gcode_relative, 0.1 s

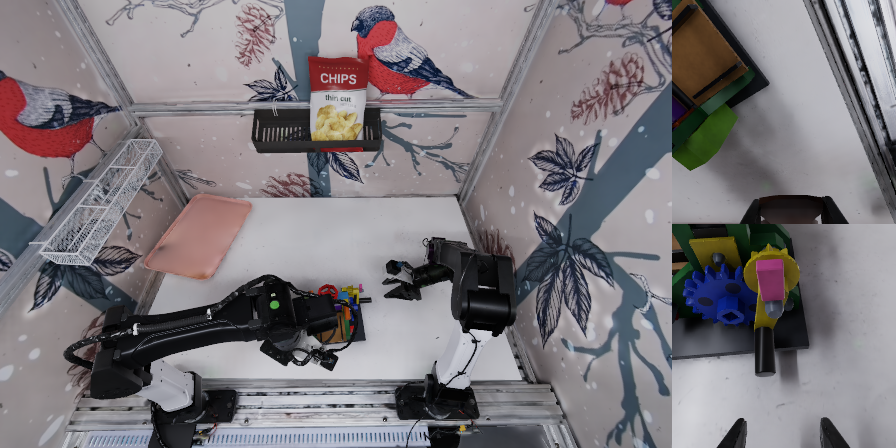R 290 -211 74, -1 80 -60, 100 0 -2, 36. L 103 53 189, 18 6 -98, -86 49 -13, 33. Camera -127 -58 881, 64 0 -77, -1 -100 -1

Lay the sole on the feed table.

T1 G91 G1 X-0.7 Y5.7 Z-3.7 A0.0 B0.0 C0.0 S36.9
T2 G91 G1 X-5.1 Y-11.9 Z-4.4 A1.3 B-1.2 C-6.7 S0.0
